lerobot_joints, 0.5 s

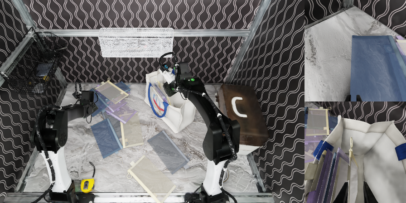R joints 16 109 105 -40 -9 -19, 500 -136 235, 64 34 -69, 57 -81 14, 25. L joints -3 119 73 -7 -21 -40, 501 340 32, 58 34 -74, 64 -75 16, 10. Camera -129 -55 885, 63 0 -78, 0 -100 0
{"right_j1.pos": 15.9, "right_j2.pos": 109.4, "right_j3.pos": 104.7, "right_j4.pos": -39.6, "right_j5.pos": -8.5, "right_j6.pos": -19.4, "right_grip.pos": 26, "left_j1.pos": -3.2, "left_j2.pos": 118.7, "left_j3.pos": 72.6, "left_j4.pos": -7.0, "left_j5.pos": -20.9, "left_j6.pos": -39.9, "left_grip.pos": 11}

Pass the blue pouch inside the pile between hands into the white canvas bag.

{"right_j1.pos": 14.0, "right_j2.pos": 96.5, "right_j3.pos": 95.1, "right_j4.pos": -37.3, "right_j5.pos": -15.5, "right_j6.pos": -18.3, "right_grip.pos": 69, "left_j1.pos": -8.9, "left_j2.pos": 100.5, "left_j3.pos": 49.1, "left_j4.pos": 18.7, "left_j5.pos": -18.6, "left_j6.pos": -29.2, "left_grip.pos": 0}
